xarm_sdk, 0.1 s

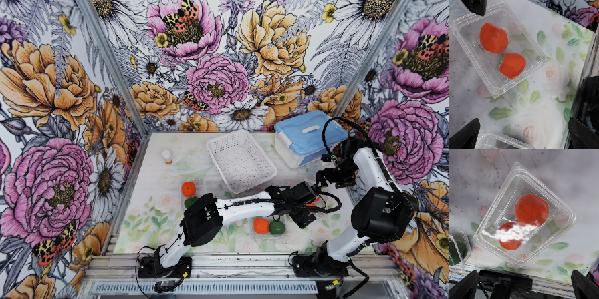R 277 -372 160, -4 12 -99, 9 -99 -13, 94. L 181 -239 138, 17 -61 -77, -90 -42 13, 93. Camera -120 74 891, 64 0 -77, 0 -100 0
right.set_servo_cartesian([276.6, -372.0, 160.1, -172.6, 1.4, 5.6])
right.set_gripper_position(850)
left.set_servo_cartesian([180.5, -239.4, 138.4, 170.5, -38.5, -59.3])
left.set_gripper_position(845)

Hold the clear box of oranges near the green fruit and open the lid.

right.set_servo_cartesian([288.9, -379.8, 162.3, -172.2, 2.3, -8.9])
right.set_gripper_position(849)
left.set_servo_cartesian([192.6, -244.7, 138.3, 173.0, -39.1, -58.4])
left.set_gripper_position(850)
